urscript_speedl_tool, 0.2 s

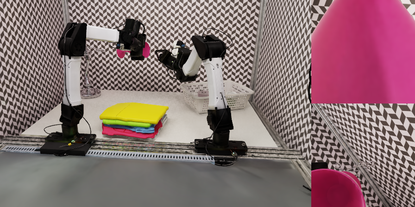R 20 242 1417, -62 -29 73, 50 58 65, 37. L -69 224 1434, 29 37 88, 8 -93 36, 83. Camera 541, 0 34 94, 100 0 0

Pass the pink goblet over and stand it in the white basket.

speedl(in_tool([0.000, 0.000, 0.000, 0.00, 0.00, 0.00]), a=5) # right
rq_move(150) # right
speedl(in_tool([-0.001, 0.002, -0.003, 0.00, 0.00, 0.00]), a=5) # left
rq_move(36) # left
